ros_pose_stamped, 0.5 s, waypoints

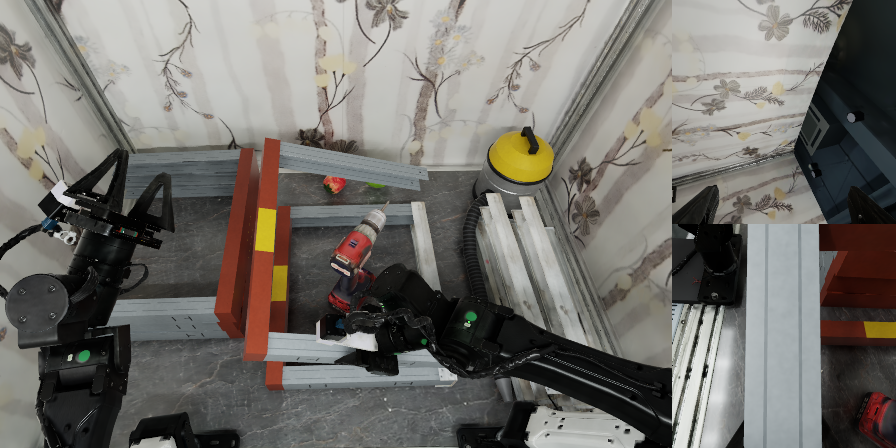R 135 9 197, 4 72 -69, 100 1 6, 34. L 277 265 490, 85 -33 40, -36 18 91, 84. Camera -81 20 876, 57 -1 -82, -2 -100 -1
right_pose: {position: {x: 0.1349, y: 0.0088, z: 0.1967}, orientation: {x: -0.640, y: -0.661, z: -0.294, w: 0.258}}
right_gripper: {position: 0.0338}
left_pose: {position: {x: 0.2774, y: 0.2648, z: 0.4897}, orientation: {x: 0.443, y: 0.319, z: 0.461, w: 0.700}}
left_gripper: {position: 0.0844}

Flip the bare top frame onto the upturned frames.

right_pose: {position: {x: 0.1307, y: 0.0184, z: 0.3025}, orientation: {x: -0.520, y: -0.598, z: -0.451, w: 0.410}}
right_gripper: {position: 0.0000}
left_pose: {position: {x: 0.2727, y: 0.2532, z: 0.4896}, orientation: {x: 0.451, y: 0.308, z: 0.444, w: 0.711}}
left_gripper: {position: 0.0842}
